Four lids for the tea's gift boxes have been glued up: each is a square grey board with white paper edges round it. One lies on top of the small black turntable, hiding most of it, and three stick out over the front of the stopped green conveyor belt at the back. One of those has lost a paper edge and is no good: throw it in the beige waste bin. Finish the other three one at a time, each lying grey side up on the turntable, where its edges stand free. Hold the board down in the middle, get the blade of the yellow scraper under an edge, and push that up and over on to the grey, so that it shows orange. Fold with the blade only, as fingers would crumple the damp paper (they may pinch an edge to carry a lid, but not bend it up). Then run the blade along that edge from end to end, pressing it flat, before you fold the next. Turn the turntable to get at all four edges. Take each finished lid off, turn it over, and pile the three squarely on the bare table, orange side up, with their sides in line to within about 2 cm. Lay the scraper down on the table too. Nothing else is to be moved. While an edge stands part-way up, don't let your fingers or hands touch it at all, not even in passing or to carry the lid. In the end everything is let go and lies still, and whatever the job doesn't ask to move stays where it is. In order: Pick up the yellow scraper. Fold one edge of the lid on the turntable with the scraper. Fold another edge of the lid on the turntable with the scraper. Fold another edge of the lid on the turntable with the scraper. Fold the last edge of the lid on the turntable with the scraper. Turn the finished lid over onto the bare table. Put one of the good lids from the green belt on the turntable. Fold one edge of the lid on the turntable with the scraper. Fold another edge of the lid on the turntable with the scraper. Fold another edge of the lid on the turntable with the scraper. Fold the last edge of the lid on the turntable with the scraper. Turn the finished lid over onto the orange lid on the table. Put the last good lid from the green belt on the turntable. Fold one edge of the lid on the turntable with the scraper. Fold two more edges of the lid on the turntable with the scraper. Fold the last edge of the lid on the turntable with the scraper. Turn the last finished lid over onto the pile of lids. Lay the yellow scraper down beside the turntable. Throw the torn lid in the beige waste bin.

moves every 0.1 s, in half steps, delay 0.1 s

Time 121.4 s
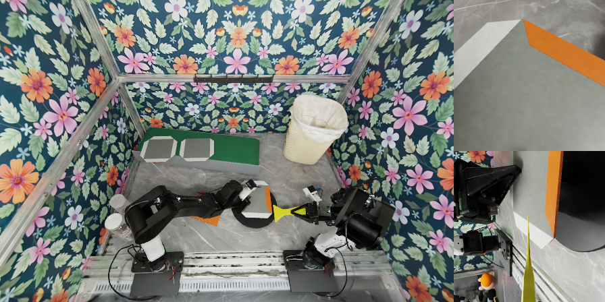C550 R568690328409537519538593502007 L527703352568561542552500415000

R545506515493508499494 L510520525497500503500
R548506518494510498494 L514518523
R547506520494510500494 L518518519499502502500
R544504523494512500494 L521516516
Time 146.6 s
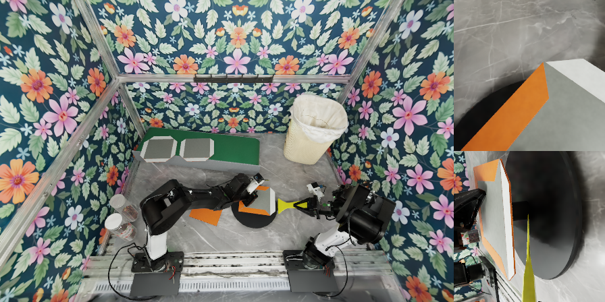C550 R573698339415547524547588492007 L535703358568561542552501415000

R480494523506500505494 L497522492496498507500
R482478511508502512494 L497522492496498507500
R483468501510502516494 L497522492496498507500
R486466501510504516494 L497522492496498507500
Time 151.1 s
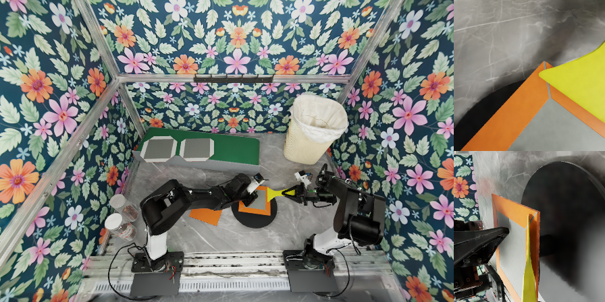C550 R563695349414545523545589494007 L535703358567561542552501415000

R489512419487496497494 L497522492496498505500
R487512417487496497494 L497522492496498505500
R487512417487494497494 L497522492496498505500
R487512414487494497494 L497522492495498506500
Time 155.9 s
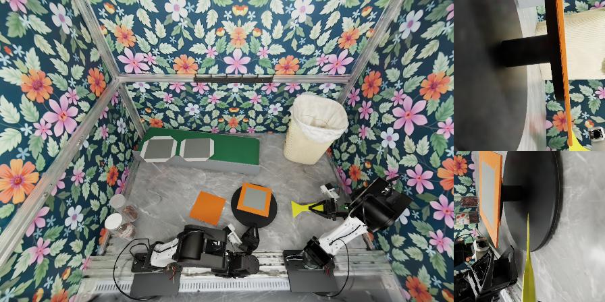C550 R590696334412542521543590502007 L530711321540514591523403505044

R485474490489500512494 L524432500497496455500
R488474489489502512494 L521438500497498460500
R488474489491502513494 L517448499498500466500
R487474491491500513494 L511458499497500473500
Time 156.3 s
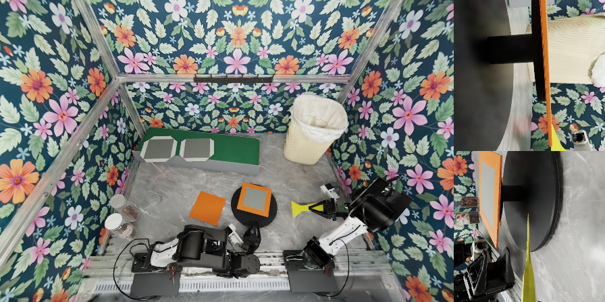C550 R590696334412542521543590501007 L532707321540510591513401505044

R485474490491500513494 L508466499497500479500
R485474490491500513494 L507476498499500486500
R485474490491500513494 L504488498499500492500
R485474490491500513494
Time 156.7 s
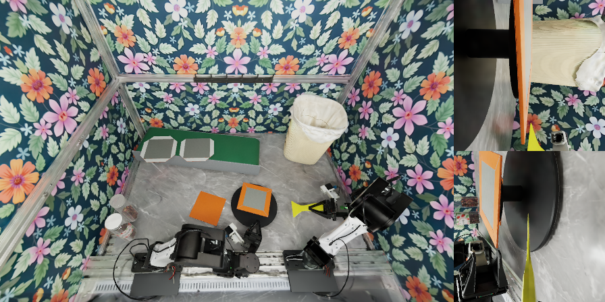C550 R590696334412542521543590501007 L533703321540507591503400506044

R485474490491500513494
R485474490491500513494 L500504500
R485476490491500513494 L500504500
R485476490491500513494 L500504500
R485476490491500513494 L500504500
R485476490491500513494 L500504500
R485476490488500514494 L500504500
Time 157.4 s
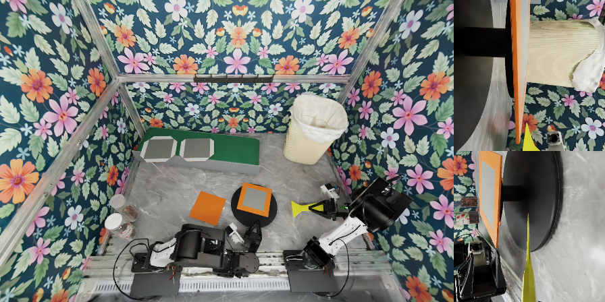C550 R590696334412542521543590502007 L533702321540507591503400506044

R485476490488500514494 L500504500
R487476491488502514494 L500504500
R488476489488502514494 L505506507
R488476489488502514494 L509508514
R485476490488500514494 L516510522500498503500
R485476490488500514494 L519516533
R485476490488500514494 L521522540499496507500
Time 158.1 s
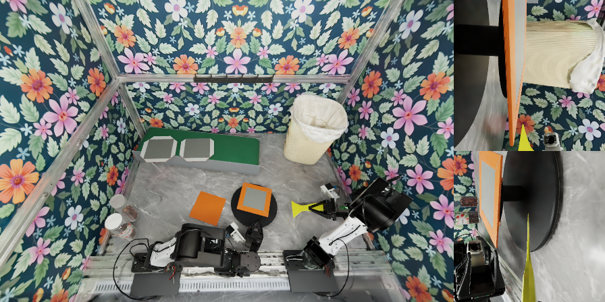C550 R590696334412542521544590502007 L535701324538506592500400506044

R488476489488502514494 L520528541499496510500
R488476489488502514494 L522526538501496508500
R487476491490500515494 L521528537501496508500
R487476491491500513494 L518528531501498508500
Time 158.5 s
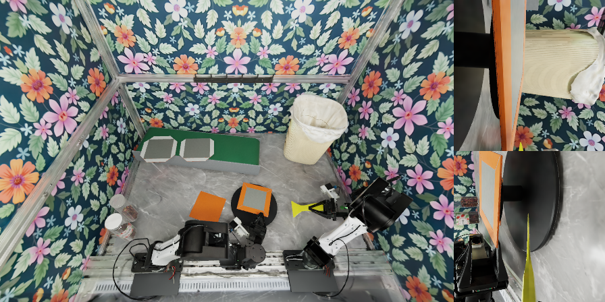C550 R590696334412542521543590501007 L539702330534506594500400506044

R487476491491500513494 L513524527499498507500
R488476489491500513494 L510520516
R487476491491500513494 L506520508500502506500
R487476491491500513494 L503522503500504506500
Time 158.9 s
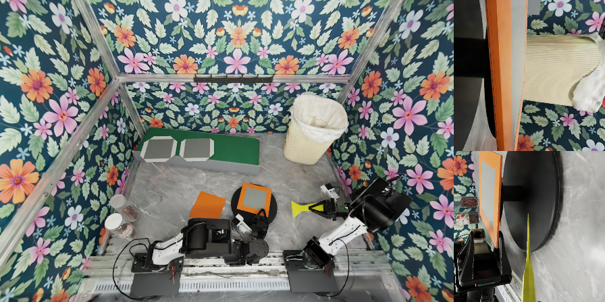C550 R590696334412542521543590501007 L540702333532506595500400506044

R487476491491500513494 L502522501500504506500
R487476491491500513494 L503518503
R487476491491500513494 L503516503
R487476491491500513494 L500514503
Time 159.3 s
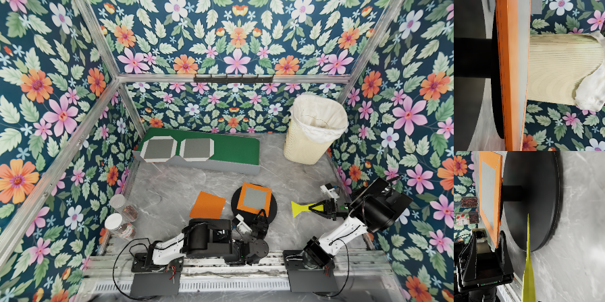C550 R590696334412542521543590501007 L540704333533506594502400506044

R487476491491500513494 L500508503
R487476491490500515494
R487476491488500514494
R488476489488500514494
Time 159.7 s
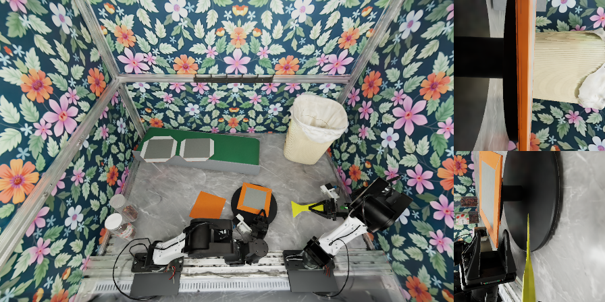C550 R590696334412542521544590502007 L541705334534506594502400506044

R488476489488500514494
R488476489488502514494
R487476491488500514494 L497502500499498502460
R487476491488500514494 L497502500499498502460
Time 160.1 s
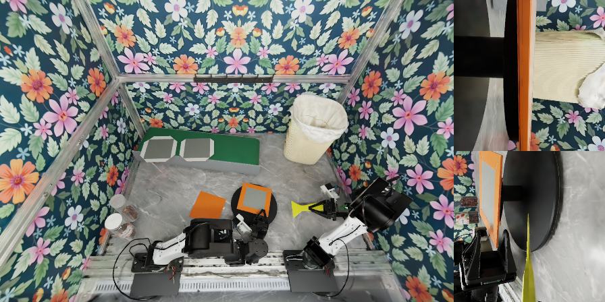C550 R590696334412542521544590502007 L541705334534506594502400506025

R487476491488500514494 L497502500499498502475
R488476489488502514494
R488476489488502514494
R488476489488500514494
R485476490490500515494 L497484500
R487476491490500515494 L497468500
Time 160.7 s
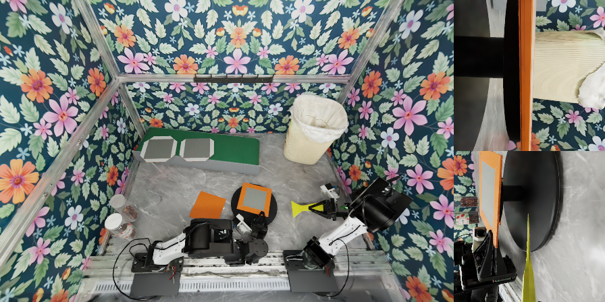C550 R590696334412542521544590502007 L541705334533507594503400506004

R487476491490500515494 L497438500
R487476491490500515494 L496416499
R488476489490500515494 L492398503503500503497
R488476489490500515494 L489388506505502507497
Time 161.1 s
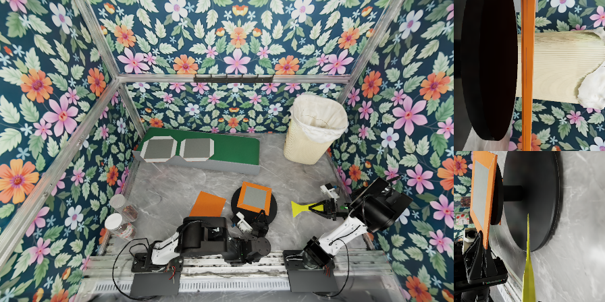C550 R590696334412542521543590502007 L540697334533508594505400507003

R485476490491500513494 L476408521511504536497
R485474490491500513494 L464432535517508565497
R485474490489500512494 L445460548525512599497
R485474490489500512494 L434474554528518623497
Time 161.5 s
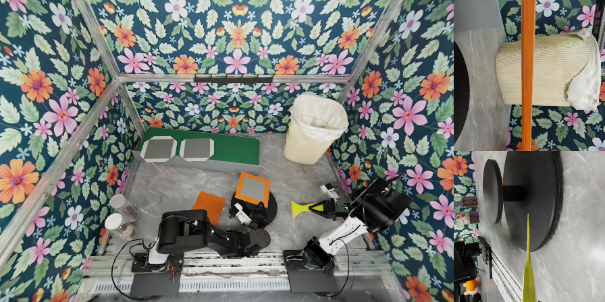C550 R590696334412542521543590501007 L534686339531511594528404502003

R485474490489500512494 L424480550532524637497
R486474488489500512494 L421478548531530644497
R488474489489500512494 L415478537529536645497
R486474488489500512494 L411478529528540647497
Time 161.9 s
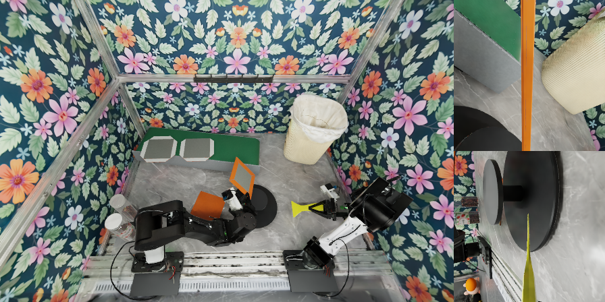C550 R590696334412542521543590501007 L518685349528521594582444488003

R485474490491500513494 L405482518527544648498
R485474490491500513494 L400486511524548649497
R485474490489500512494 L395488498521554649497
R485474490489500512494 L392490490520558648497
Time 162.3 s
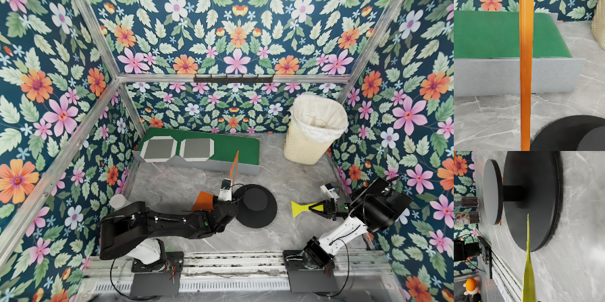C550 R590696334412542521543590501007 L499683353525533591594512469003

R486476488491500513494 L388492479515564646497
R488476489490502515494 L388496471512568647497
R486476488490500515494 L391502460508574643497
R485476490490500515494 L393508452505578640497
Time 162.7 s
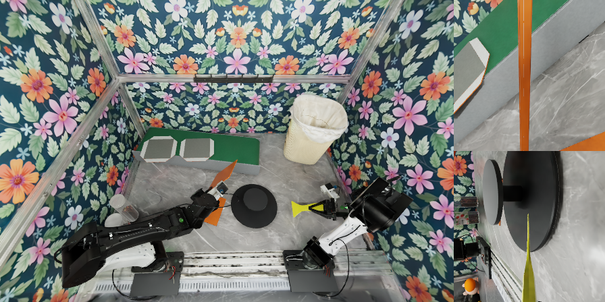C550 R590696334412542521544590502007 L479680350522545586554568451003

R485476490490500515494 L413526450502572619497
R485476490490500515494 L433540455500564601497
R485476490488500514494 L467560468499548568497
R485476490488500514494 L489564482501534541497
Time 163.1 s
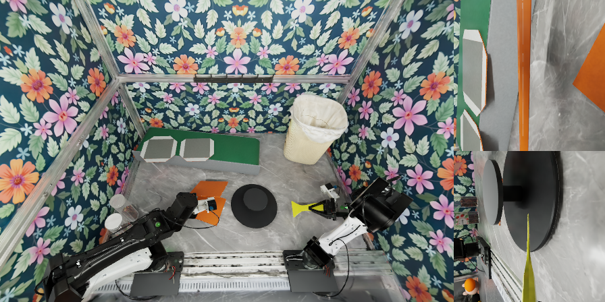C550 R590696334412542521544590502007 L464685344517558580498581441003

R485476490488500514494 L507554495505522518497
R486476488488500514494 L517532507510514501497
R486476488488500514494 L528494517515510489497
R486476488488500514494 L533472521517508483497
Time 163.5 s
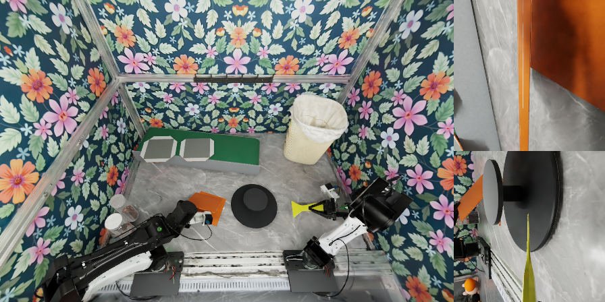C550 R590696334412542521544590502007 L461699340514565575480576438003

R485476490488500514494 L533460521517506480497
R485476490488500514494 L530462521516504482498
R486476488490500515494 L527464518515504483497
R488476489488502514494 L525466517515504483497
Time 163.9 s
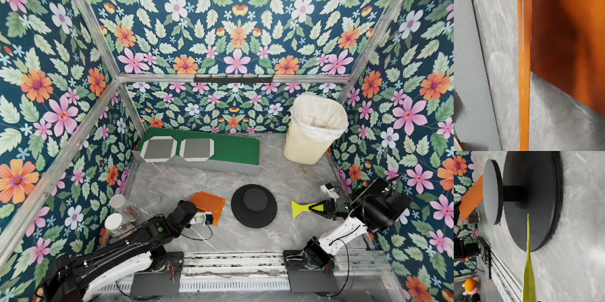C550 R590696334412542521544590502007 L462698341515563576481577439003

R486476488488500514494 L524468515513504485497
R485476490490500515494 L519474511511502488497
R485476490490500515494 L513482509507502492497
R485476490490500515494 L509488505505500494497
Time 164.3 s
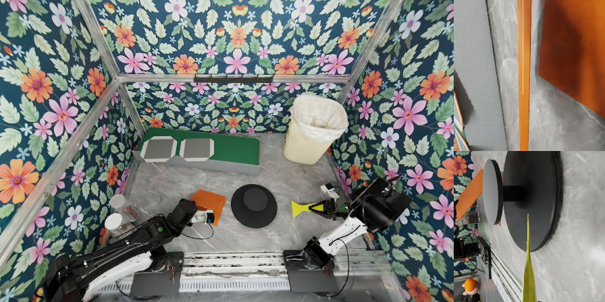C550 R590696334412542521544590502007 L464695343519560578484580442003

R485476490490500515494 L505492504
R485476490490500515494 L502496501
R485476490490500515494
R485476490488500514494
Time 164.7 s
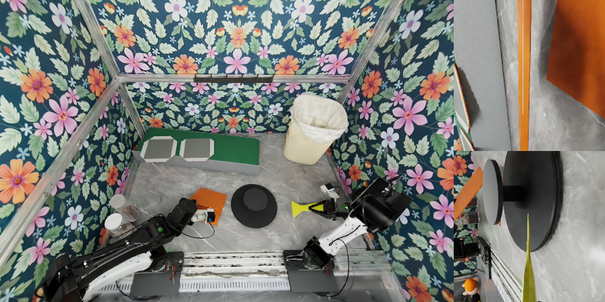C550 R590696334412542521544590502007 L465694343520558579485581444003

R485476490490500515494
R486476488488500514494
R488476489488502514494 L498514499
R485476490490500515494 L498526499
R485476490490500515494 L497540500
R485476490488500514494 L499544502
R488476489488500514494 L502536504501498498509
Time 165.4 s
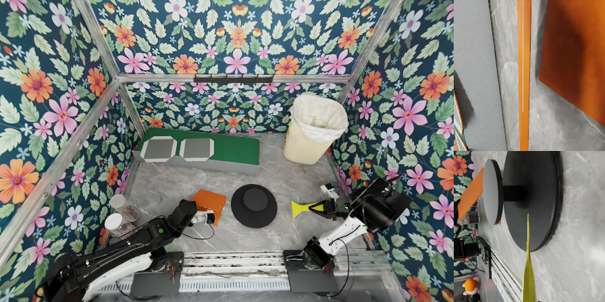C550 R590696334412542521544590502007 L464700342520559578484581443003

R488476489488500514494 L505526504501500498500
R488476489488500514494 L505516504498498496514
R487476491488500514494 L501518498493500499508
R487476491491500513494 L499530492485500502512
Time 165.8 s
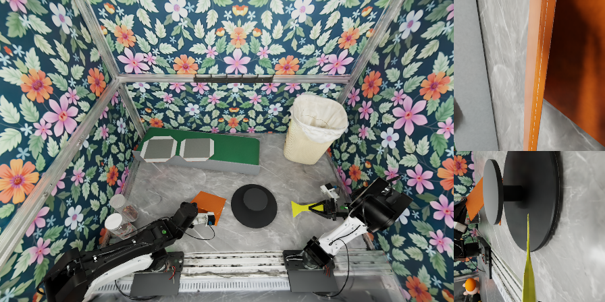C550 R590696334412542521543590502007 L465703343520559578485581443014

R488476489491500513494 L496542486478500504507
R488476489489502512494 L496550483471500506512
R487476491489500512494 L496552483465500507508
R485476490489500512494 L498550485464500508508
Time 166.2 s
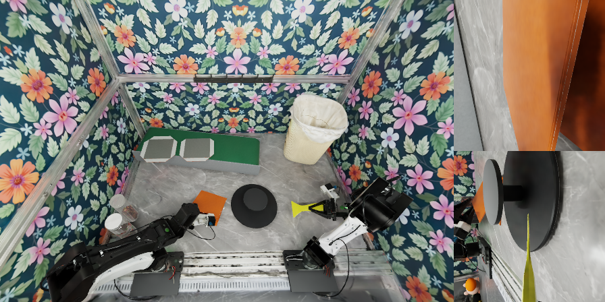C550 R590696334412542521543590502007 L464710341518568571482573434026

R487476491491500513494 L502542486465502507500
R488476489489502512494 L503534484469502505500
R488474489489500512494 L502528480472502502500
R487476491491500513494 L498520472476502503500
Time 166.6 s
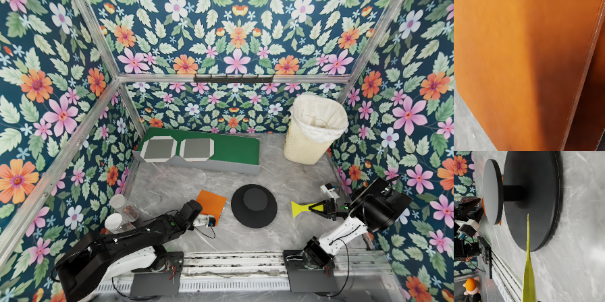C550 R590696334412542521543590502007 L464716340514578561480563425030

R485476490491500513494 L495514466479500503500
R487476491491500513494 L492510464480500504500
R487476491489500512494 L491506465483500504500
R487476491491500513494 L495504472486500504500
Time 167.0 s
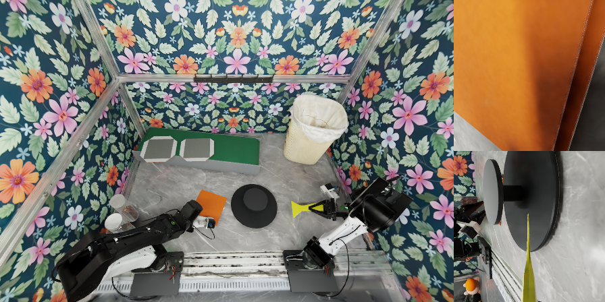C550 R590696334412542521543590502007 L463717337514581556480558421030

R488476489491500513494 L496506478488502505500
R488476489489500512494 L496506483489502504500
R487476491489500512494 L496504486492502503500
R485476490491500513494 L498504487492502503500
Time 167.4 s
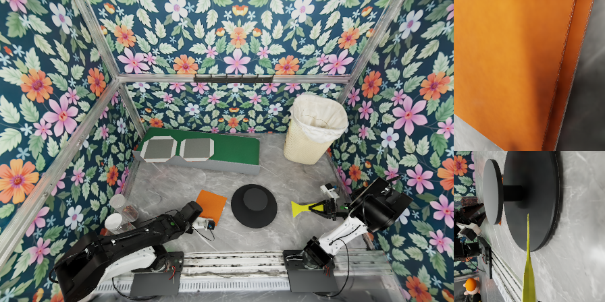C550 R590696334412542521543590501007 L463717336514582555480557420030

R488476489491500513494 L496504489492500503500
R488476489489500512494 L496504489492500503500
R485476490489500512494 L498504493495500503500
R485476490491500513494 L498504493
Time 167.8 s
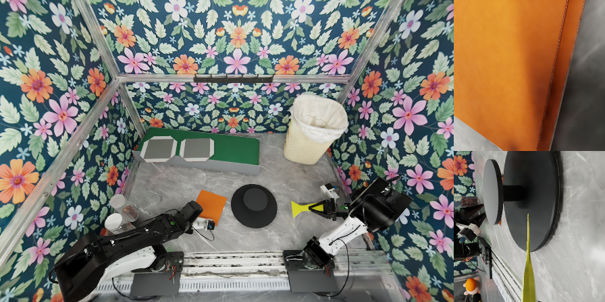C550 R590696334412542521543590501007 L462717335513584553480554419030

R488476489491500513494 L498504496
R488476489489500512494
R485476490489500512494
R485476490491500513494
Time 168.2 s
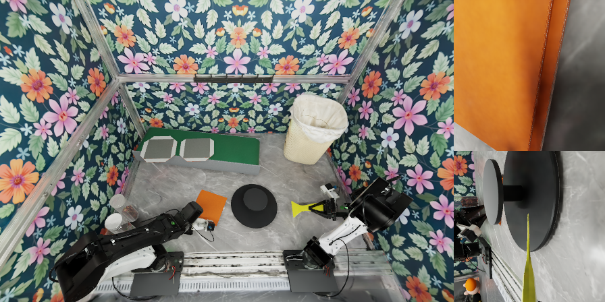C550 R590696334412542521543590502007 L462718334512585552479553418030

R487476491491500513494 L500480500
R487476491489500512494 L500460500
R487476491489500512494 L499430502
R488476489491500513494 L496414502501500498500
R488476489489502512494 L484420521501496496500
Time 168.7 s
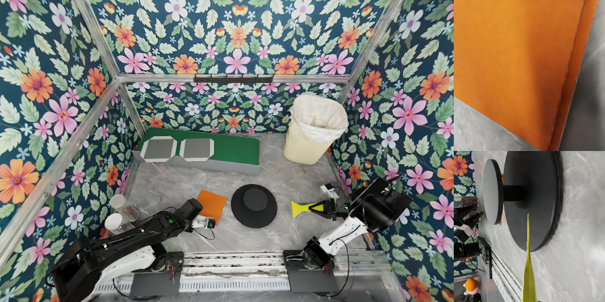C550 R590696334412542521543590502007 L464707336515583554481556420030

R488476489489500512494 L476430540498494493500
R487476491489500512494 L457450579504490490505
R487476491489500512494 L456458608510494485505
R487476491489500512494 L446462625521498482510
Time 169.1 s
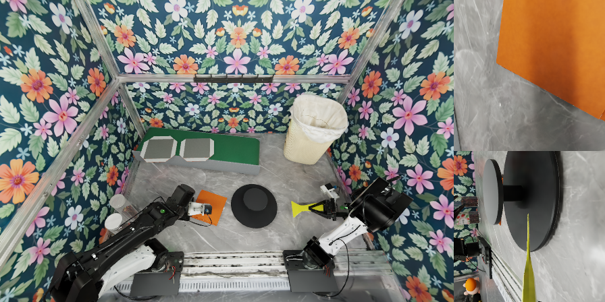C550 R590696334412542521543590502007 L457697347513581557495558419034

R488476489489502512494 L442456636533504481507
R488476489488502514494 L428446634544508486507
R488476489490500515494 L415434630555510492500
R485476490490500515494 L397432617560510502500
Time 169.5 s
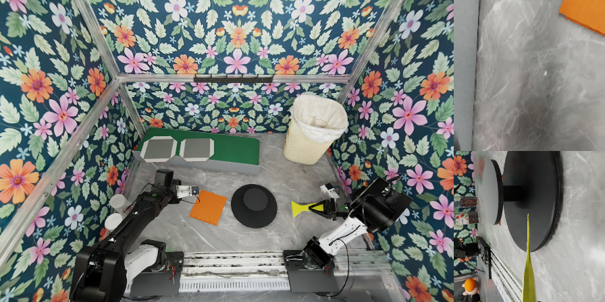C550 R590696334412542521544590502007 L441695365513574566506566425043

R485476490490500515494 L385432604559510509500
R485476490490500515494 L376432583559508517500
R485476490490500515494 L373432569557508523500
R485476490490500515494 L389436551553510525500
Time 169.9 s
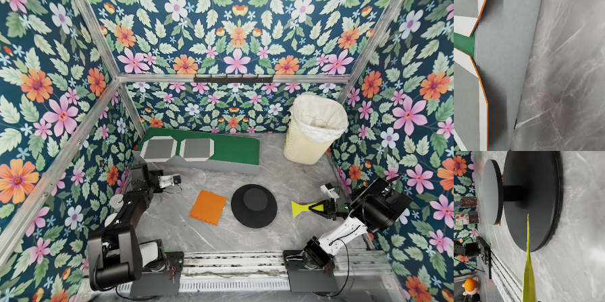C550 R590696334412542521544590502007 L421691376508561579508578439044

R485476490490500515494 L406444540544510525500
R485476490490500515494 L449452527535512520500
R485476490490500515494 L482458521525512517500
R485476490490500515494 L500466516519510511500
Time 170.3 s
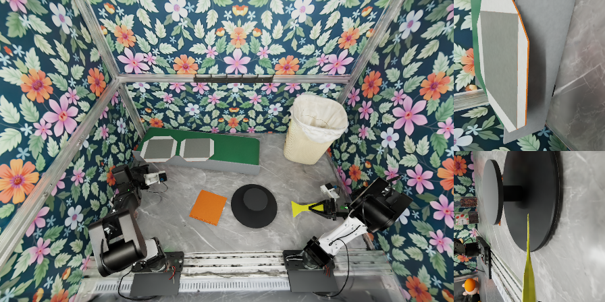C550 R590696334412542521544590502007 L407686380504547588501588453044

R487476491490500515494 L501476508512508508500
R487476491490500515494 L499482507510506506500
R487476491488500514494 L499484504508504507500
R487476491488500514494 L496488505506502505500
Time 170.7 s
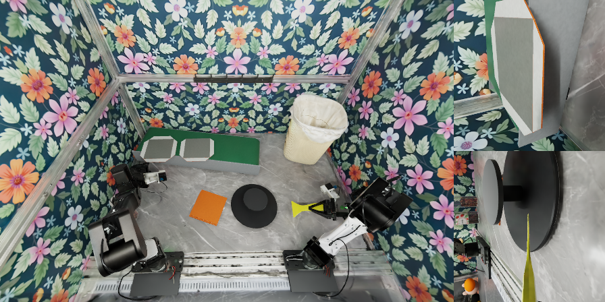C550 R590696334412542521544590502007 L407684381506544590498590456044

R488476489488500514494 L496492502
R488476489488502514494 L497496500
R488476489488502514494
R487476491488500514494
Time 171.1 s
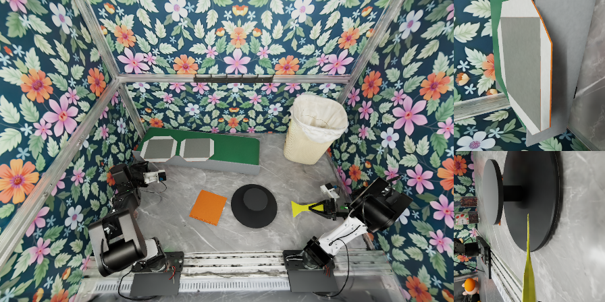C550 R590696334412542521544590502007 L407683382505543590496590458044

R485476490488500514494
R487476491488500514494
R488476489488502514494 L496488510511500502500
R488476489488502514494 L493476523524500505500
R488476489488500514494 L493486529530500505500
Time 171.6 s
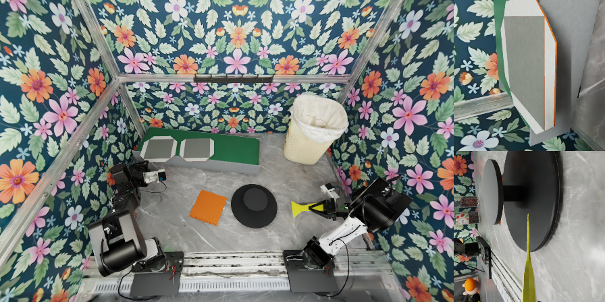C550 R590696334412542521544590502007 L406681383505538592494592462044

R485476490490500515494 L495506527531500501500
R485476490491500513494 L500526521528500498500
R488476489491500513494 L503524521528500498500
R487476491491500513494 L503518521530500499500
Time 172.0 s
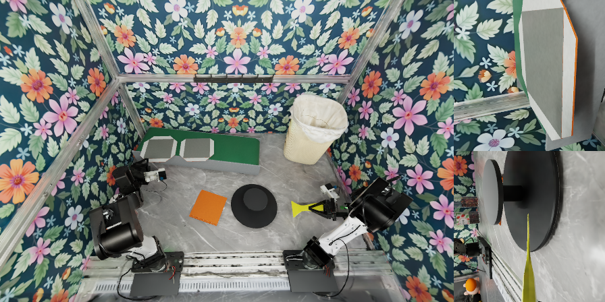C550 R590696334412542521543590501007 L405685387504527596493596473044

R485476490491500513494 L504512522531500498500
R485476490491500513494 L506512524532500496500
R487476491491500513494 L509510526531500495500
R487476491491500513494 L515514532527500494500
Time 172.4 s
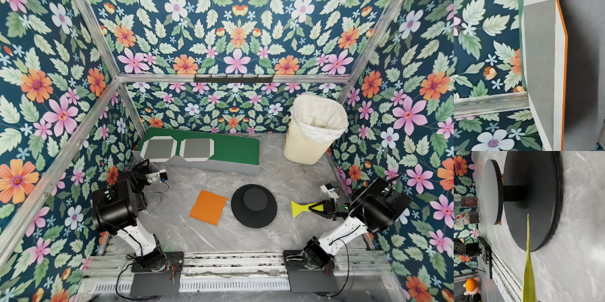C550 R590696334412542521543590501007 L404691391504516599495599484044

R485476490491500513494 L514514536522500493500
R487476491491500513494 L508516542517498493500
R487476491491500513494 L503520545508496494500
R487476491491500513494 L503518540504496495500
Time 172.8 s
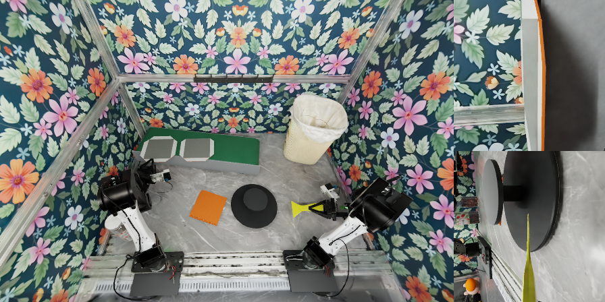C550 R590696334412542521543590502007 L406696398507509599496600492044

R488476489489500512494 L506518532
R487476491489500512494 L503516518497496495500
R487476491488500514494 L502516507497496495500
R488476489488500514494 L499516502495496493500
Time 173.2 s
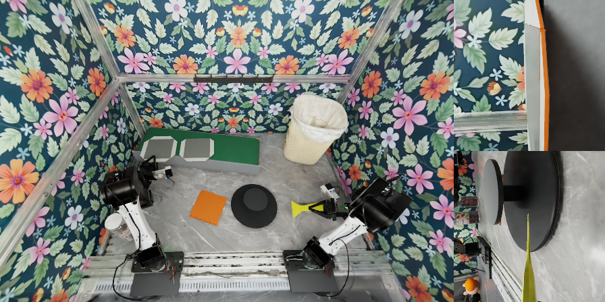C550 R590696334412542521543590502007 L407696402508507599496600494044

R488476489488502514494 L500518500494496495500
R488476489489502512494 L500518500494496495500
R485476490489500512494 L500518500494496495500
R485476490489500512494 L500518500494496495500
R487476491489500512494 L500518500495496496500
R488476489489502512494 L501514498
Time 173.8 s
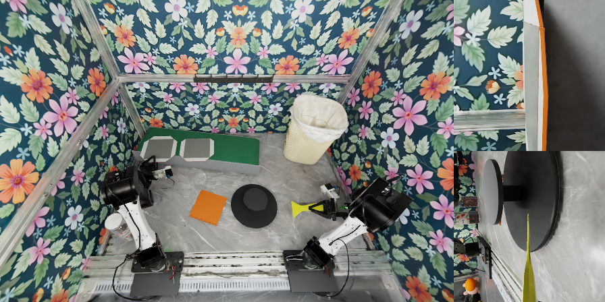C550 R590696334412542521543590502007 L407697402507508599498600492044

R488476489489500512494 L501508498
R488476489489500512494
R485476490491500513494
R487476491491500513494
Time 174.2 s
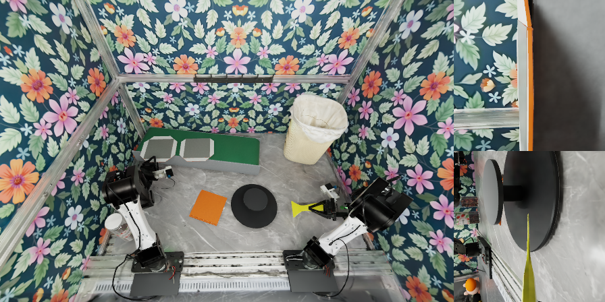C550 R590696334412542521543590502007 L407698402506509599498600492044

R487476491491500513494 L501500498500502500460
R487476491491500513494 L501500498500502500460
R488476489491500513494 L501500498500502500476
R487476491491500513494
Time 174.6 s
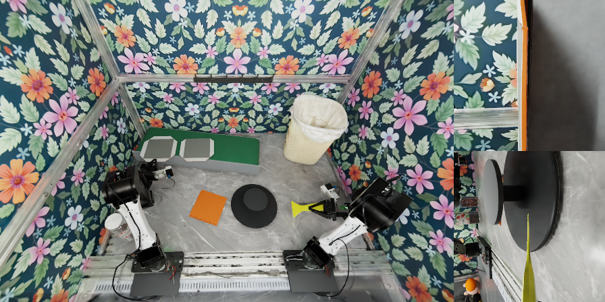C550 R590696334412542521543590501007 L407698402506509599499600491002

R487476491489500512494
R485476490491500513494
R488476489491500513494 L500486497500500497498
R488476489489500512494 L503474497
R485476490489500512494 L501442498505500494498
